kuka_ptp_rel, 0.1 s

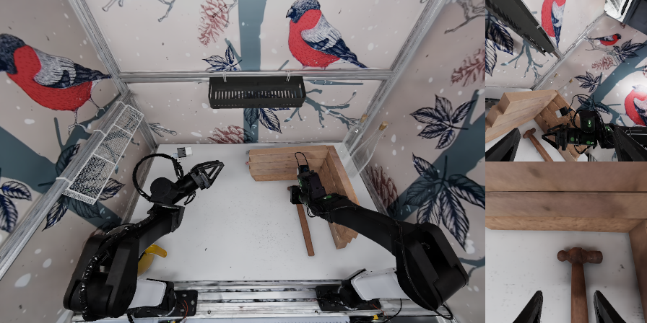R joints 23 85 46 -10 16 15, 367 -195 97, 69 1 -72, 2 -100 0, 51. L joints -8 84 37 68 48 -60, 354 123 301, 51 -83 22, -68 -23 69, 94. Camera -51 48 798, 64 -1 -77, -3 -100 -1

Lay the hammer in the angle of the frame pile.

END
